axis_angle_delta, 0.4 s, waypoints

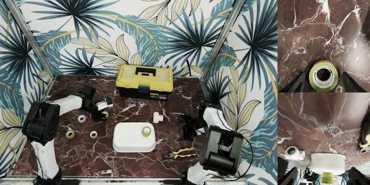R 259 -300 86, 8 50 -86, -100 4 -7, 89. L 396 137 22, 16 -44 -88, -93 -38 2, 69. Camera -115 -58 883, 62 -2 -78, 0 -100 3

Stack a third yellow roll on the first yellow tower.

right position: 0.0 -0.1 0.0; rotation: -0.41 0.34 0.85 0.3; gripper: 9.0
left position: 0.0 0.1 0.0; rotation: 0.90 -0.06 -0.44 0.5; gripper: 6.0
